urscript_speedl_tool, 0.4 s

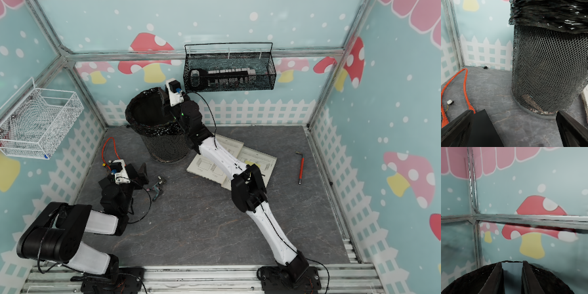R -211 500 677, -58 -31 75, 79 3 62, 17. L -356 738 487, -3 7 100, 99 -10 4, 94. Camera 882, 0 78 63, 100 0 0

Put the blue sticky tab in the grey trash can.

speedl(in_tool([-0.002, -0.001, 0.000, 0.01, -0.02, 0.00]), a=5) # right
rq_move(221) # right
speedl(in_tool([0.000, 0.000, 0.000, 0.00, 0.00, 0.00]), a=5) # left
rq_move(0) # left
